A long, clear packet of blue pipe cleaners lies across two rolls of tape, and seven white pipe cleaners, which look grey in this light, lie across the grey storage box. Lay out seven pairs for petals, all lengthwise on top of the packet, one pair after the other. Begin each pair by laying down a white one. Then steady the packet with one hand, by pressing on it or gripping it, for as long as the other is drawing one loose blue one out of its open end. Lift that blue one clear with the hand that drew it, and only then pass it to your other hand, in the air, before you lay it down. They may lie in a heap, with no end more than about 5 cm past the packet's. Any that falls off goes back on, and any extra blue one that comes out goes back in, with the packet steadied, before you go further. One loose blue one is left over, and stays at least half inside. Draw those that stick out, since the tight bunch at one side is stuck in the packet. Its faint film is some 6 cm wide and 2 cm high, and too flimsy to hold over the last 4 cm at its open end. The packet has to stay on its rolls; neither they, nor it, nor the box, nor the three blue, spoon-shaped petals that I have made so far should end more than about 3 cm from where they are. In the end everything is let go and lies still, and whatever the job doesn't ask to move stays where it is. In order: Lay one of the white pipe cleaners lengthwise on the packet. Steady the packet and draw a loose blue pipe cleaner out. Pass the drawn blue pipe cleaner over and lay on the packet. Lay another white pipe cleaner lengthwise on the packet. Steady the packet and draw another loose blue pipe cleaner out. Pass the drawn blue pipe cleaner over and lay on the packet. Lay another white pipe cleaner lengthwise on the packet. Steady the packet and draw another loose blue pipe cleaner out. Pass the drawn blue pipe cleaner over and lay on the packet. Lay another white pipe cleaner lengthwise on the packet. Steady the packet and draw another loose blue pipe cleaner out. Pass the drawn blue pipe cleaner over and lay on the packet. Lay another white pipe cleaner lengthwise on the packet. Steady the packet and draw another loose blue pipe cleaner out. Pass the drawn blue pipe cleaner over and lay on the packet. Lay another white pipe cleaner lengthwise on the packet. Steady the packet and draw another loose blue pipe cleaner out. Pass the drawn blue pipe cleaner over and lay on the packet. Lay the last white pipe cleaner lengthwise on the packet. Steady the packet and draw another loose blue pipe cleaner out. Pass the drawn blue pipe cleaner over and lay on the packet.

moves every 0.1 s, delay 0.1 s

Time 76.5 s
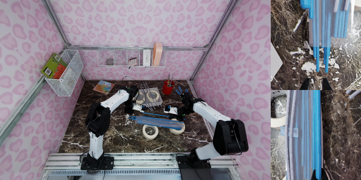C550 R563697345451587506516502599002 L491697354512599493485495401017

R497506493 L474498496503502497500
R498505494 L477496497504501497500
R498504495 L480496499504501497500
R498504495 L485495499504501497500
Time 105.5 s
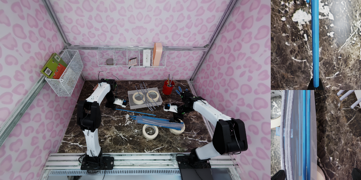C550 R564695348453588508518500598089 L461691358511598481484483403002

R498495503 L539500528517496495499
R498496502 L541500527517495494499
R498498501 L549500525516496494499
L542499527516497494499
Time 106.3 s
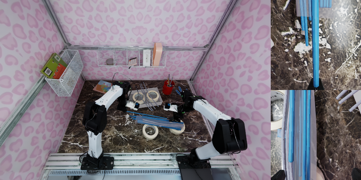C550 R563693348451587508517501598089 L483690353509598484483486402002

L561505525513496494499
L557508525511496494499
L545508527511495494499
R500500500501501500460 L540507527511496493499
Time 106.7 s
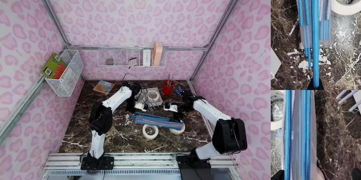C550 R563693348451587508517501598089 L496690352509599486483487402002

R500500500501501500460 L537506527512497493499
R500500500501500500474 L539505528512499493499
R500500501501500500494 L540506525511501492499
L537507524511501492499
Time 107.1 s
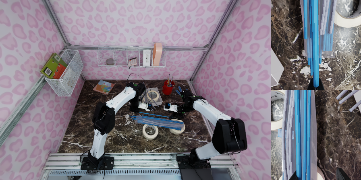C550 R563693348451587507517501598046 L501689352509599487485489402002

L533508523510501492499
L532507524510501492499
L532507524510502492499
L532507523510502492499
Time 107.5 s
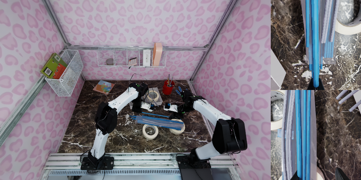C550 R563693348451587508517501598045 L505690352509599488485490402002

L532507523510502492499
L530507523510502492499
L527507523509502492499
L525507523509502492499
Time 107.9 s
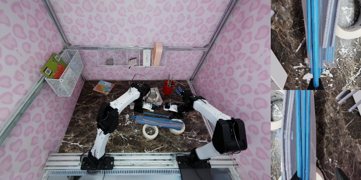C550 R563693348451587508517501598045 L507690351509599489485490402002

L524507523509502492499
L524507523509502492499
L524507523509502492499
L523506523509502492499
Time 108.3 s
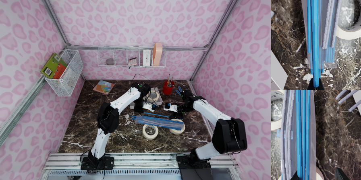C550 R563694348451587508517500598045 L508691352508599489484490402002

L521503522509501492499
L517500520509500492499
L515498518508499493499
R500500498 L511497515507499494499
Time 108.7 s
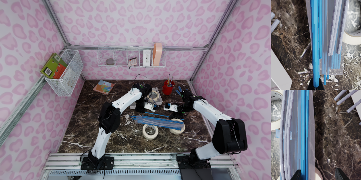C550 R563693349451587509517500598045 L511692354511599491482493402002

R500500498 L508498511505499495499
R501500498 L505498508503499497499
R501500498 L502498504
L500498501
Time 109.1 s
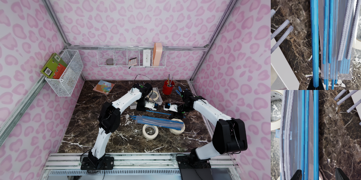C550 R563693349451587509517500598045 L513692357515599496482499402002

hold
hold
hold
hold
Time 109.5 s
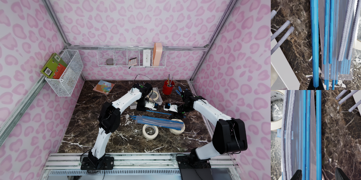C550 R563693348451587508517501598045 L514692357515599496482499402002

hold
hold
hold
hold
R500500501500500500460
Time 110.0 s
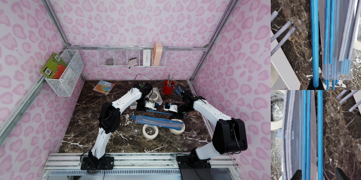C550 R563693348451587508517501598045 L514692357515599496482499402002

R500500501500500500460
R500500501500500500478
hold
hold
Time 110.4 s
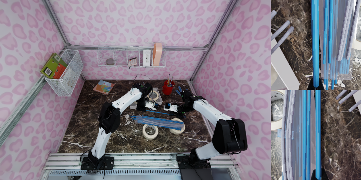C550 R563693348451587508518501598002 L514692357515599496482498402002

hold
hold
L500500501501500500517
L500500501501500500517
L500500501501500500513
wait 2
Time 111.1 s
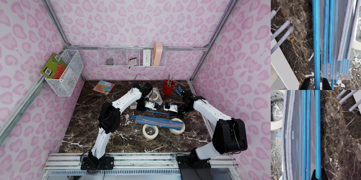C550 R563693348451587508518501598002 L514692357515599496482499402018

hold
R499502498 L484501502
R498503494 L469502503
R498504492 L457501503
R498505492 L467496506
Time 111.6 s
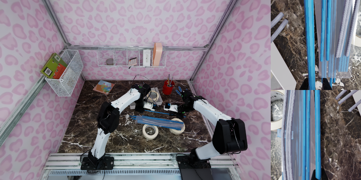C550 R563693348451587508518501598002 L509694356514599494483497401018

R498506489 L470496503503503498500
R498506487 L469501498502504499500
R497507484 L461505493501504500500
R496505488 L471502497502503499500
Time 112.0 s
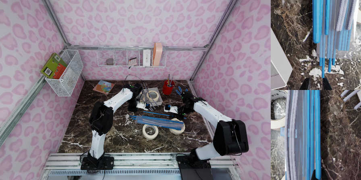C550 R563695345451587508517501598002 L495695356513599494484497401018

R496506490 L472502499502503498500
R497507491 L477502498503504498500
R497508490 L476504494501504499500
R497507491 L478503495501503499500
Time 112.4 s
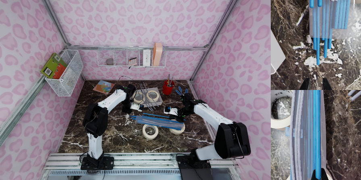C550 R563696343451587508517501599002 L487696355513599495484497401018

R498506493 L482501497502503499500
R498506494 L486501497501503499500
R498505495 L490500497501503499500
R498507495 L494500497501503499500
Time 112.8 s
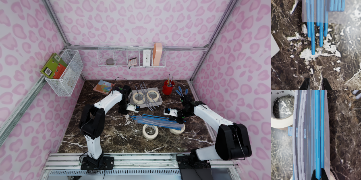C550 R562697341451587508517501599002 L481697355513599496484498401018

R499509495 L496499497
R499511494 L498499497
R499512495 L498498497
R498511496 L498498497
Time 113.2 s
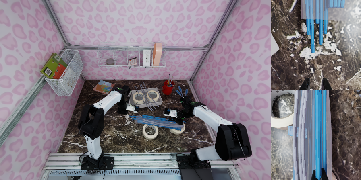C550 R562700340451587508517501598002 L481697355514599497483499401018

R498508497 L498498497
R499506497 L498498497
R499505497 L499499498
R499505496 L500500498
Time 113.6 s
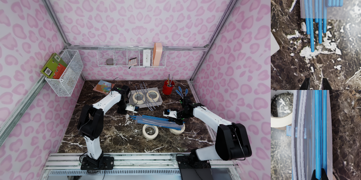C550 R562700341451587508517500599002 L480697354514599497482500402018

R499505495
R499505495
R500504496
hold
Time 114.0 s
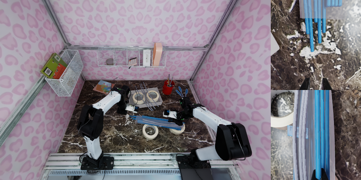C550 R562702340451587507518502598002 L480697354514599497481500402018

hold
hold
hold
hold
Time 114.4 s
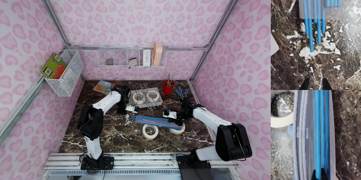C550 R562701340451587508518501598002 L480697354514599497481499402018

hold
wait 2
R500500500500500500514
R500500500500500500512
R500500500500500500508
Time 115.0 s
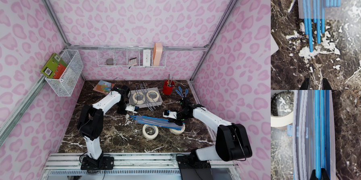C550 R562702340451587508518501598014 L480697354514599496481499402018

hold
hold
hold
R496483507500506500500
R493465514500512500500
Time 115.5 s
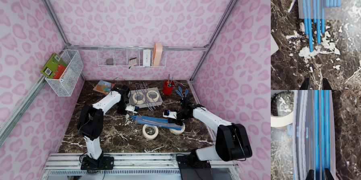C550 R562701340451587508519501598013 L480697354514599496481499402018

R488466528501516500500
R485475539501520500500
R486492538498520500500
R486501542497521500500
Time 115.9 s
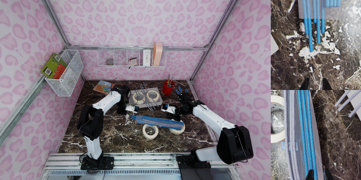C550 R557693346453587516531499595013 L480697354514599496481499402018

R485501547499522500500
R485498549502521500500
R484496551503521500508
R484497553503522501508
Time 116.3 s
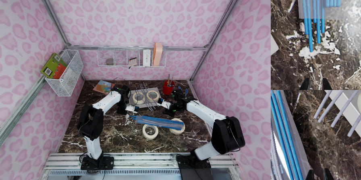C550 R552694358458588521549503587017 L480697354514599496481499402018

R484497551503521501505
R484498552503521501500
R484498552503522500500
R484497551503521500500
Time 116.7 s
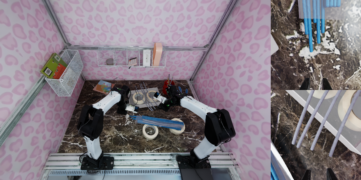C550 R546695371463588529565502576021 L480697354514599496481499402018

R484498551503521500500
R485499550502521501500
R487500547502520500500
R492500535502515500500
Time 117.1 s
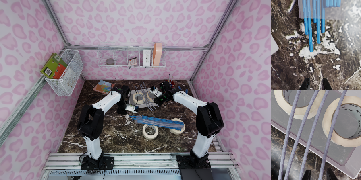C550 R540695384469588536577502563021 L480697354514599496481499402018

R494500528502513500500
R495501525501512500500
R493501526501511500500
R494502524501510499500
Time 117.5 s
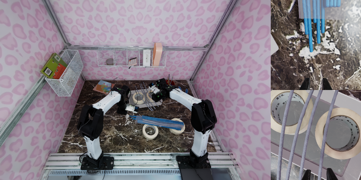C550 R537695390472588539584502555021 L480697354514599496481499402018

R495503520501508499500
R497503517501507499500
R497503517501506499500
R497502517501506499500
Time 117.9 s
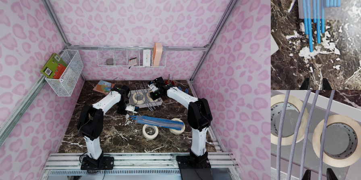C550 R536695393475588541586502550021 L480697354514599496481499402018

R496502517501506499500
R497502515501505499500
R498503512501504499500
R500503509501503500500
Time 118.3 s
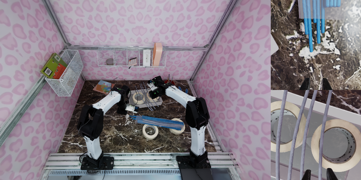C550 R535695396477588541589502546021 L480697354514599496481499402018

R500503508
R500503508
R500503509
R499502508
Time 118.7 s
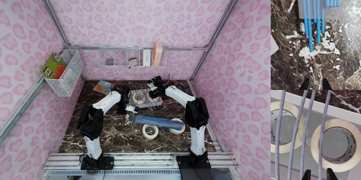C550 R535695396477588541589502545021 L480697354514599496481499402018

R500500507
R500498505
R500497504
R500498503
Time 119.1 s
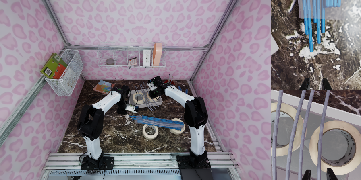C550 R535696397478588542589501545021 L480697354514599496481499402018

hold
hold
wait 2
R501512500
R501524500
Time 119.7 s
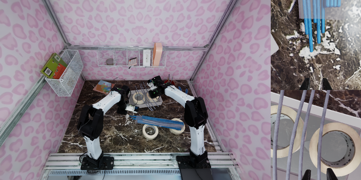C550 R534696398477587543589501545021 L480697354514599496481499402018

R501531499
R502536496
R501529496
R501521497
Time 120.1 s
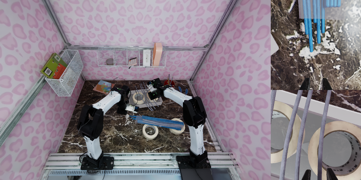C550 R534704398477587543589501545021 L480697354514599496481499402018

R501513498
R501510497
R502509495
R502510494
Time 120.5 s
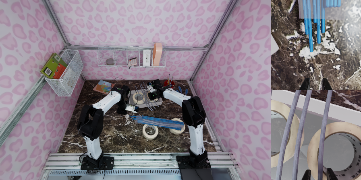C550 R534704399477586545589501545021 L480697354514599496481499402018

R503510493
R502511493
R502509494498500498479
R501505496499500499479
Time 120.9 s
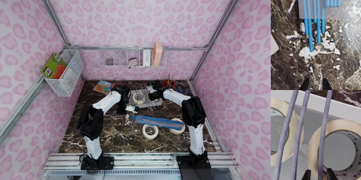C550 R534706398477587544589501545014 L480697354514599496481499402018

R501502498500500499494
R502501499
R502501498
R502501498
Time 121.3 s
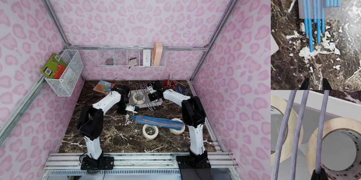C550 R534707398477587544589501545002 L480697354514599496481499402018

R501491498499498499499
R501481498499496499499
R503464491499488499499
R504447485500481500499
R508449473501478501499
R510453466503478504499
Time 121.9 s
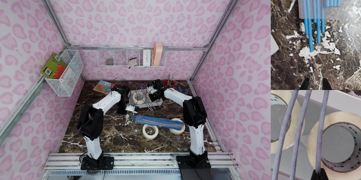C550 R537703395477590538585499552002 L480697354514599496481499402018

R510464459503479504499
R504478468502483504499
R503485469502483504499
R504486467502482504499
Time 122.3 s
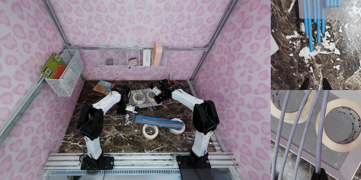C550 R542696384471589534576500565002 L480697354514599496481499402018

R508485460503481504499
R504479474505485505499
R503479473505484506499
R504482470504483506499
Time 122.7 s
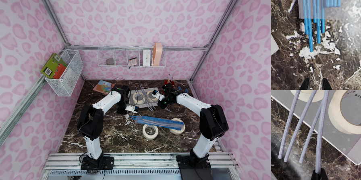C550 R547696373467590529566501575002 L480697354514599496481499402018

R508486461503481505499
R504484471503484505499
R503484470503484505499
R504486466503482505499
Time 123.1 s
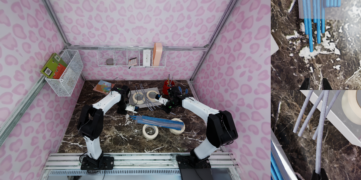C550 R551696363463589525556500583002 L480697354514599496481499402018

R508489456502481505499
R504487467502484505499
R504487466502484505499
R505489464501482505499
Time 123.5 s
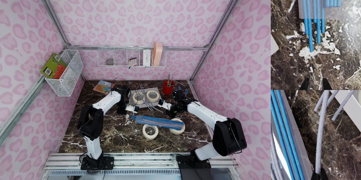C550 R555695353459589520544500590002 L480697354514599496481499402018

R508491458501482505499
R504490465501484505499
R501495469500484505499
R499500474500484505499
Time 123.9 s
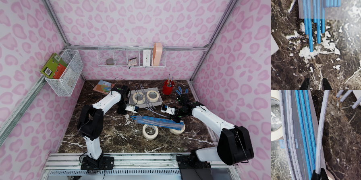C550 R560695343457589515530499595002 L480697354514599496481499402018

R500503476500484505499
R499501479500486505499
R497497484501488506499
R495496488501490506499
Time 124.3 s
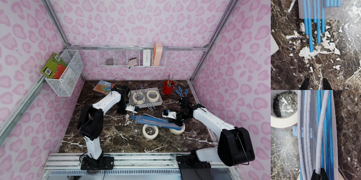C550 R562699338456589508520501598002 L480697354514599496481499402018

R494497491501492506499
R494498493501493506499
R494500494501494505499
R494501495501494505499
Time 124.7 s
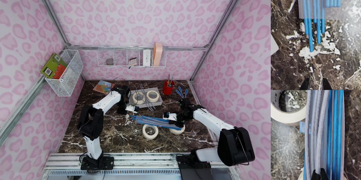C550 R562701335455589506513500599002 L480697354514599496481499402018

R493499497500495505499
R493497498500496505499
R493495498500497506499
R493493498500498506499
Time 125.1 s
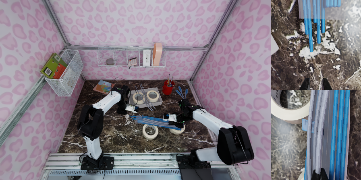C550 R562703335455589505510500599002 L480697354514599496481499402018

R493493498500498506499
R493493498499499505499
R494494498500499504499
R496495498500499503499
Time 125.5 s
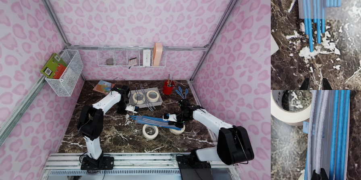C550 R561702335453588504509500600002 L480697354514599496481499402018

R498496499
R499497499
R500497500
R501497501
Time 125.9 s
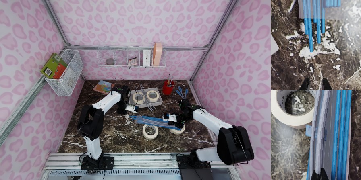C550 R560702334450587503508501600002 L480697354514599496481499402018

R501498501
R501498502
R500499502
R500499502
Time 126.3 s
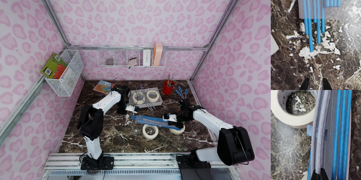C550 R560701334450587503508501600002 L480697354514599496481499402018

R500499502
R500499502
R500499502
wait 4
R501501500500500500514
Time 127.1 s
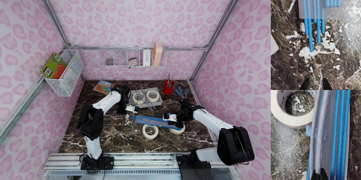C550 R560701334450587504508500600002 L480697354514599496481499402018

R501501500500500500513
R500501500500500500509
R500500500
hold
